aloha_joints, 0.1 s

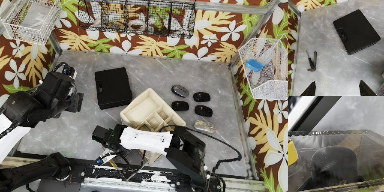R joints 74 113 81 -51 7 -63, 125 63 44, 14 7 -99, 69 71 15, 61. L joints -32 60 81 -74 -24 -16, 235 240 304, 67 6 -74, -8 -99 -15, 66. Camera -91 -46 887, 52 2 -86, 9 -100 3
[-0.553, 1.047, 1.407, -1.295, -0.417, -0.281, 0.69, 1.285, 1.968, 1.406, -0.896, 0.128, -1.098, 0.64]

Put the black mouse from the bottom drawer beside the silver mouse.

[-0.553, 1.047, 1.407, -1.295, -0.417, -0.281, 0.70, 1.284, 1.968, 1.398, -0.893, 0.129, -1.097, 0.65]
